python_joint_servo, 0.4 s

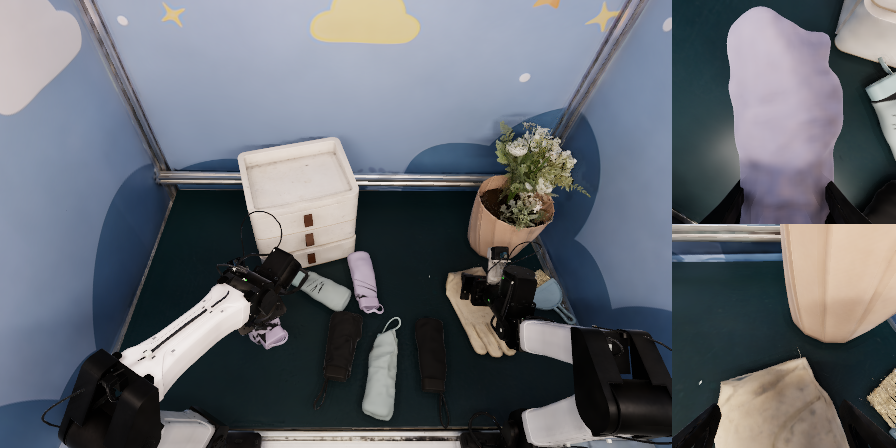R joints -3 86 25 28 0 -1, 376 -323 82, 84 -4 -53, -4 -100 1, 91. L joints -29 78 55 -56 -20 -59, 254 230 124, 33 22 -92, 53 -84 -1, 46. Camera -116 64 885, 64 -1 -77, 0 -100 1
right.servo_j([-0.048, 1.499, 0.437, 0.494, 0.006, -0.011])
right.gripper.move(0.091)
left.servo_j([-0.504, 1.355, 0.967, -0.986, -0.354, -1.036])
left.gripper.move(0.046)

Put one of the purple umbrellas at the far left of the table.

left.servo_j([-0.387, 1.378, 0.963, -0.907, -0.324, -0.886])
left.gripper.move(0.002)
